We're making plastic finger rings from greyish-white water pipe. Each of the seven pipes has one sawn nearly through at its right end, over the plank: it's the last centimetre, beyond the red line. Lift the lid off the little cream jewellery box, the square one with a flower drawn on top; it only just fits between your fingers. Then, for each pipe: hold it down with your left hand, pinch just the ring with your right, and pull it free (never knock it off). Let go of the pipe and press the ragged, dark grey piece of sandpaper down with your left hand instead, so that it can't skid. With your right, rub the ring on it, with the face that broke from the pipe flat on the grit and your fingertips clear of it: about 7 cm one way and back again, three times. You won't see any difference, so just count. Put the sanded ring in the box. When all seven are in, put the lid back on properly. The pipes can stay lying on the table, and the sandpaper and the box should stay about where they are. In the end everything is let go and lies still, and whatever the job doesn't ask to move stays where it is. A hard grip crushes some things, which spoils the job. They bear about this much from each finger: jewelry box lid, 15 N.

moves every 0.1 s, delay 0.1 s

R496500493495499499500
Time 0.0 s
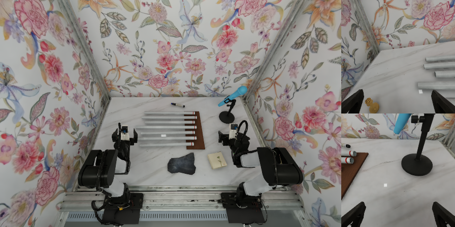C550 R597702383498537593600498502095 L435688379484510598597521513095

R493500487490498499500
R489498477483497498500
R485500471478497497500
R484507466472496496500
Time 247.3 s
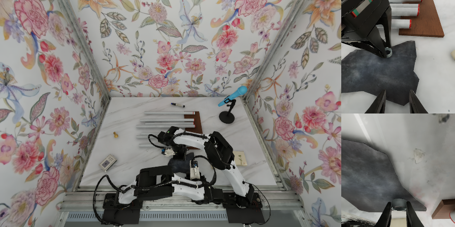C550 R526716344534594494520499598020 L533710324493557582600501508034

hold
R499501500 L500508501
R499502500 L500515501
R500504500 L499520501
R500505500 L498524501
R500505500 L497524500
R499504500 L498523499
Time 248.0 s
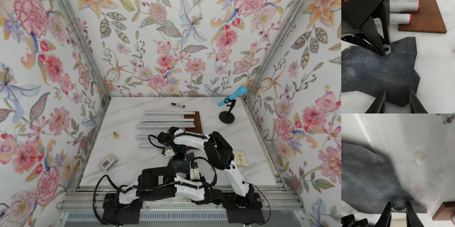C550 R526717344535594494520499598020 L533715324493557582600501508034

R494504493500497500490 L498517499
R488503485500494500490 L497513499
R483503477500491500490 L497512499
R478503468500488500490 L497512499
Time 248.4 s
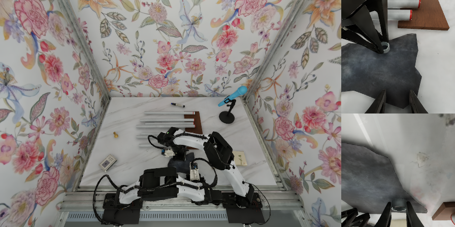C550 R526717343535593495517498598020 L533716324493557582600501508034

R476504464499487500490 L497512499
R477504463499488501490 L497512499
R479504463498489501490 L497512499
R480504462497489502490 L497512499
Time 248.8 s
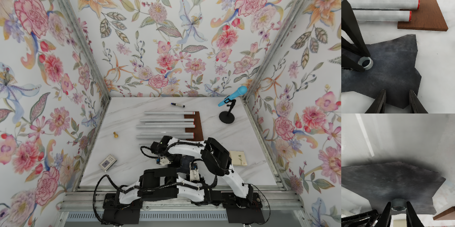C550 R519717334537593502503496600020 L533716324494556583600500507034

R491504484497498502490 L497512499
R503504506497506502490 L497512499497500501500
R506503513496509502490 L497512499497500501500
R511503522497511502490 L496511499497500502500
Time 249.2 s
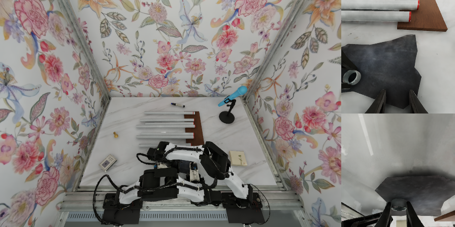C550 R517717329536593502498498600020 L533716324494555583600500507034

R516503531500511500490 L496511499496499502500
R522504538502512499490 L496511499496499502500
R527504543504513497490 L496511499496499502500
R500500500500500500490 L500500500500500500500
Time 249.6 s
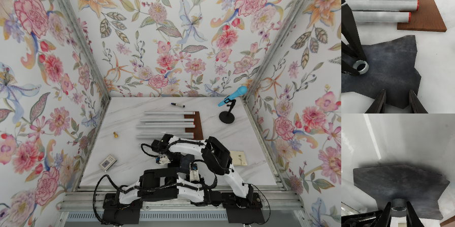C550 R519717333532594493510504599020 L533716324494554584600500507034

R500500500500500500490
hold
hold
hold
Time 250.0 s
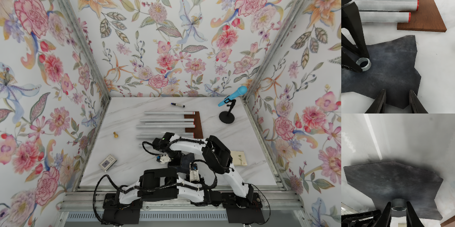C550 R519717334531595491512505599020 L533716324495554584600500507034

R509502513503502497490 L499506500498500500500
R517504525506504496490 L498511499496500501500
R520505529507504495490 L497513499495499501500
R527505537507508495490 L496512499495499502500
R533505545507511495490 L496512499495499502500
R500500500500500500490 L500500500500500500500
R500500500500500500490
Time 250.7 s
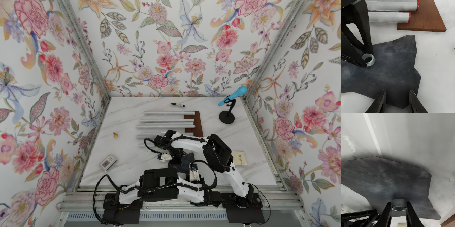C550 R521717337530595490516506599020 L533716324495554584600500507034

R495500493
R496500495
R504502505504499497490 L499507499497500501500
R511505514507499494490 L497513499494499501500
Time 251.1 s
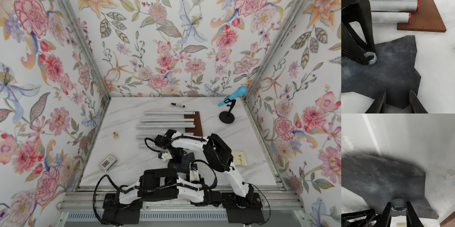C550 R521717338530595490517505598020 L533716324495554584600500507034

R518505523506503494490 L497513499495499501500
R524504530505507495490 L496512499495499502500
R514504517505502495490 L497512499495499502500
R504504503505496495490 L496512499495499502500
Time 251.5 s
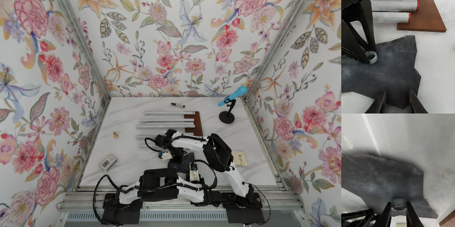C550 R522717339531595490518504598020 L533716324495554584600500507034

R499504495505494495490 L497512499495499502500
R492504485504491496490 L497512499495499502500
R487504477502490498490 L496512499495499502500
R482504469500489499490 L496512499495499502500
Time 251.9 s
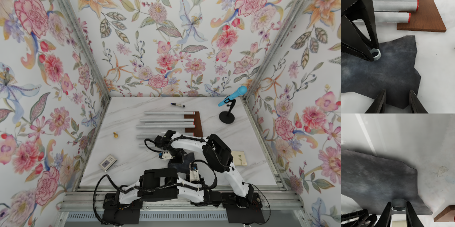C550 R522717339535594497512498599020 L533716324495554584600500507034

R480504464499489500490 L496512499495499502500
R480504461498489500490 L496512499495499502500
R481504461497490501490 L496512499495499502500
R492504484496499501490 L497512499495499502500
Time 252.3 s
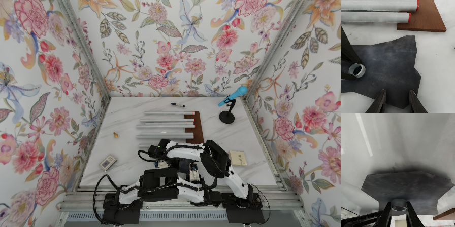C550 R517717330537593505498495600020 L533716324495554584600500507034

R504504508496507502490 L497512499495499502500
R507504515496510502490 L496512499495499502500
R513504524498512501490 L496512499495499502500
R517504532501511499490 L497512499495499502500
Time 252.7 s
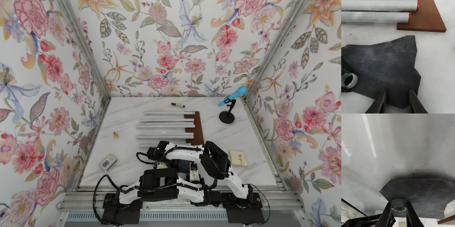C550 R516717328534594499500501600020 L533716324495554584600500507034

R523504540503513498490 L497512499495499502500
R529504546504514497490 L496512499495499502500
R532504545504513496490 L496512499495499502500
R532504541504512496490 L497512499495499502500
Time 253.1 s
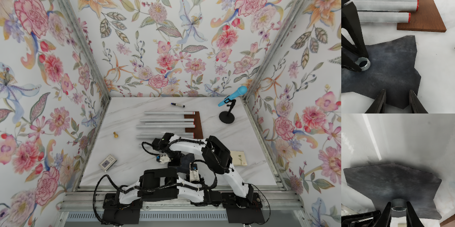C550 R520717336531595492514503599020 L533716324495554584600500507034

R516504518504503495490 L496512499495499502500
R501504496504494495490 L496512499495499502500
R496504490504492495490 L496512499495499502500
R491504482503490496490 L497512499495499502500
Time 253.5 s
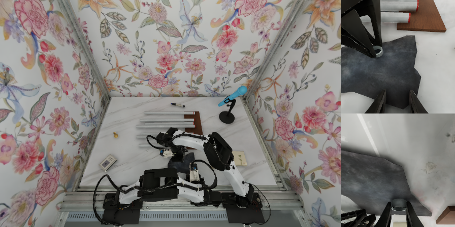C550 R523717341532594494518500598020 L533716324495554584600500507034

R486504474500490498490 L496512499495499502500
R482504467499489499490 L496512499495499502500
R480504462498488500490 L496512499495499502500
R480504460497489500490 L496512499495499502500
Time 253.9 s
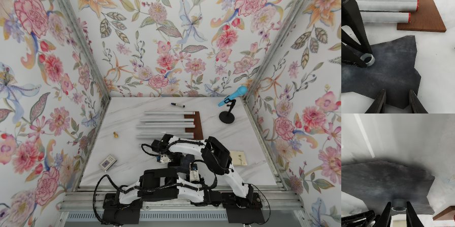C550 R519717335536593502506496600020 L533716324495554584600500507034

R481504460497489501490 L497512499495499502500
R493504484496498501490 L497512499495499502500
R504504507496507502490 L496512499495499502500
R508504515496509502490 L496512499495499502500
